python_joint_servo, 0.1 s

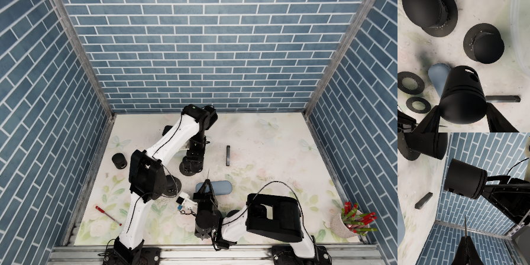R joints 80 121 48 74 86 -111, 236 26 140, 99 -12 -1, 5 33 94, 2. L joints -35 126 126 -93 1 -118, 335 68 162, -3 1 -100, 99 -12 -3, 56. Camera -130 62 889, 64 0 -77, -1 -100 0
right.servo_j([1.388, 2.104, 0.835, 1.295, 1.500, -1.938])
right.gripper.move(0.002)
left.servo_j([-0.616, 2.193, 2.204, -1.615, 0.009, -2.061])
left.gripper.move(0.056)

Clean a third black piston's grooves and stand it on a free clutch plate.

right.servo_j([1.398, 2.116, 0.850, 1.314, 1.361, -1.951])
right.gripper.move(0.000)
left.servo_j([-0.617, 2.189, 2.202, -1.595, 0.006, -2.071])
left.gripper.move(0.015)
